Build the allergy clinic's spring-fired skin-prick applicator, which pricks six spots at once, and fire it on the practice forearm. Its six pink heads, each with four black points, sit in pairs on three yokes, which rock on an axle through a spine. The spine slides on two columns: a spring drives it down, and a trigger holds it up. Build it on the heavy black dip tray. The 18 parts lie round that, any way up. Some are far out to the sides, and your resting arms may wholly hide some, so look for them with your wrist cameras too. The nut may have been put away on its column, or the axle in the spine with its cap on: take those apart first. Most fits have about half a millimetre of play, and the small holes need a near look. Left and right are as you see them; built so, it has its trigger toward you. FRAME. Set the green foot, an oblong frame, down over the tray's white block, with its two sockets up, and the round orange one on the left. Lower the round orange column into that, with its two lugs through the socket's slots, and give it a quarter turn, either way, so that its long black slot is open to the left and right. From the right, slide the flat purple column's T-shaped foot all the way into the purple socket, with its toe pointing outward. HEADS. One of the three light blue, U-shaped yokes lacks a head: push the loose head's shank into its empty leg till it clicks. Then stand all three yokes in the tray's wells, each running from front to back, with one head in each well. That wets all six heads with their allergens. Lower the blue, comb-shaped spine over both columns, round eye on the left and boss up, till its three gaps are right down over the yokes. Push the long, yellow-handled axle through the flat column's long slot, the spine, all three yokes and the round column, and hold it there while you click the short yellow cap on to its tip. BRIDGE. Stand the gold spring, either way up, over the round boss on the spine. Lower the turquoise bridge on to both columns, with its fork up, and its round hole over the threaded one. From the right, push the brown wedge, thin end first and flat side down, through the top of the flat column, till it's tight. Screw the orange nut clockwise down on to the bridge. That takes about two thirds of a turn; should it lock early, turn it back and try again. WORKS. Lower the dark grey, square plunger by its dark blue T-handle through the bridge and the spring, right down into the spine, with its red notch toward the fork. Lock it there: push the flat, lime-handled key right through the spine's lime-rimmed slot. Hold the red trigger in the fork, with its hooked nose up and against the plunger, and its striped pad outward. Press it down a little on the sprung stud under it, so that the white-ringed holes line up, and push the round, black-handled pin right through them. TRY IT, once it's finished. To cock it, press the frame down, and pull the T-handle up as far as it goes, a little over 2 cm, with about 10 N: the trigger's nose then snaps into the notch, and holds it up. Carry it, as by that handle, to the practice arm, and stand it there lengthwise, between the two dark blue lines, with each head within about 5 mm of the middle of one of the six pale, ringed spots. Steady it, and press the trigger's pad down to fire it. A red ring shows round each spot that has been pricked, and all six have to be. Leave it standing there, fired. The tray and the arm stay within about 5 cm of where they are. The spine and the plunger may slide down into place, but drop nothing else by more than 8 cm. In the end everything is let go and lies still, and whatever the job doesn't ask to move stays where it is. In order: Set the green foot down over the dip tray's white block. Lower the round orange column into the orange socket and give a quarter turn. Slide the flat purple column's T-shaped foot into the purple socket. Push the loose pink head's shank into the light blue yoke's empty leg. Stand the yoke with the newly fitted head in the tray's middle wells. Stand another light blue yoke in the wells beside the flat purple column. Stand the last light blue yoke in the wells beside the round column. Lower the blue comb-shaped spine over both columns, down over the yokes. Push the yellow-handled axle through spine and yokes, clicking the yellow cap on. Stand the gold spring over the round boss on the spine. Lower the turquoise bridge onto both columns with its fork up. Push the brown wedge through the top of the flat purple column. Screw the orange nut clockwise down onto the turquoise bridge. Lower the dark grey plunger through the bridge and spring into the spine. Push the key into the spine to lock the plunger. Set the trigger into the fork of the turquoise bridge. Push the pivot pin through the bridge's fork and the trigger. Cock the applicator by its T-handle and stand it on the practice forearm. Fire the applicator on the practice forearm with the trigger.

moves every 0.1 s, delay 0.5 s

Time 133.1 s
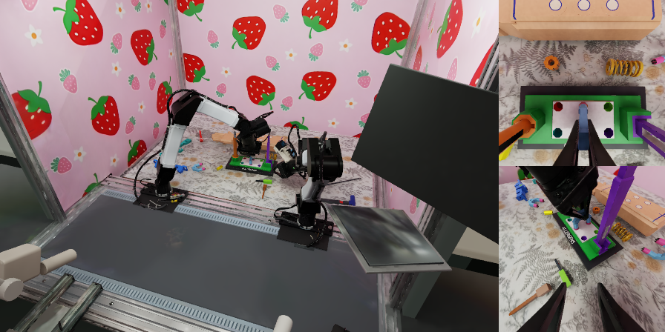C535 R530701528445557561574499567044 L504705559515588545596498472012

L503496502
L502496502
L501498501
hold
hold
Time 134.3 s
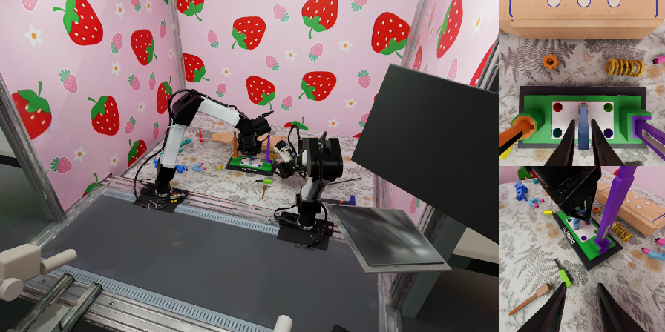C535 R530701528445557561574499567044 L504705560514589543596498473023

R510494516479517510500 L493459469495515498522
R511496515477518511500 L493458468495520497522
R512496515477519511500 L489462471495523496512
R512496514476519510500 L486469474495525496500
R511496513476519510500 L481479479496527497500
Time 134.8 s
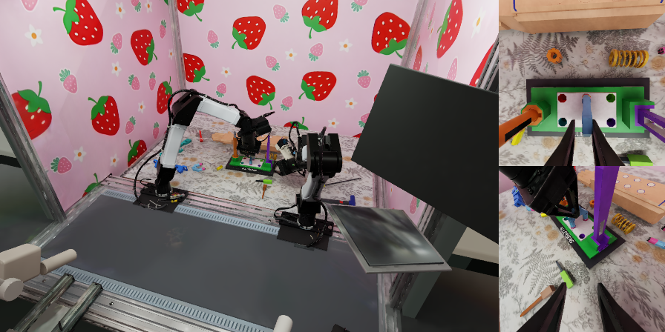C535 R531700531446563556579516559044 L502702555511591539595502469023

R511497513476519510500 L481485482498528496500
R512498512476520510500 L479491490500528495500
R513498511476520509500 L481492495501528492500
R513497510476520509500 L482495500503529490500
R513497510476520509500 L482496503505529488500
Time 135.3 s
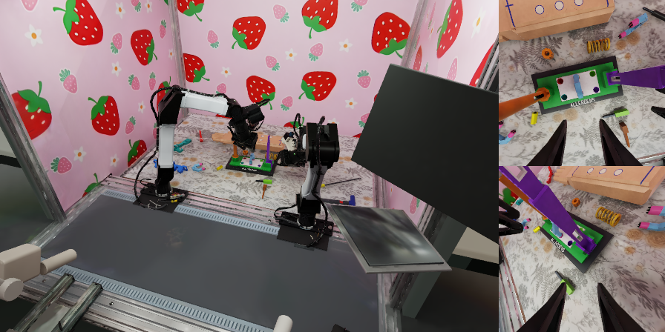C535 R534698538448570549586538535044 L499687546526592529584494446045

R513497509476521509500 L481499505507529487500
R513498508476521508500 L482500506508530486500
R513497507476521508500 L483501506510529486500
R514497506476521507500 L484500505511528486500
R514498505476521507500 L486498502512526486500
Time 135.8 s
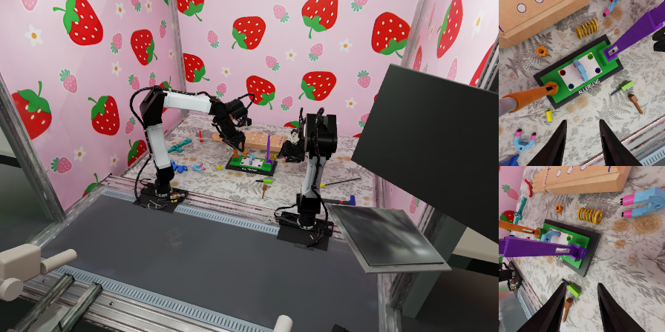C535 R538696543450576542585552507044 L488687545535592519566491425045

R514498505475521507500 L488496500512524486500
R514498504475521507500 L490495498512521487500
R515498504475522506500 L492495497511519488500
R515498502475522506500 L494495497510515490500
R515499502475522505500 L495496497508511491500
